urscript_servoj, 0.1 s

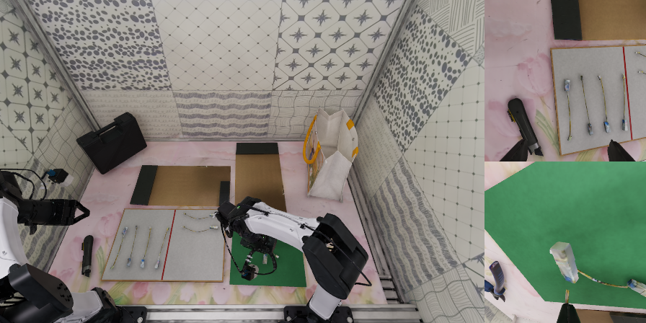R joints 49 96 64 -71 18 -105, 193 -159 86, 8 -36 -93, 42 86 -29, 0. L joints 39 76 76 -79 27 40, 236 400 229, 42 -25 -87, -11 -97 22, 63. Camera -116 -79 896, 63 0 -77, 0 -100 0
servoj([0.8632, 1.6717, 1.1248, -1.2362, 0.3154, -1.8373]) # right
rq_move(254) # right
servoj([0.6815, 1.3217, 1.3332, -1.3776, 0.4663, 0.6965]) # left
rq_move(86) # left

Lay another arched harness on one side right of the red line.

servoj([0.8638, 1.6423, 1.1148, -1.2338, 0.3204, -1.8452]) # right
rq_move(255) # right
rq_move(87) # left
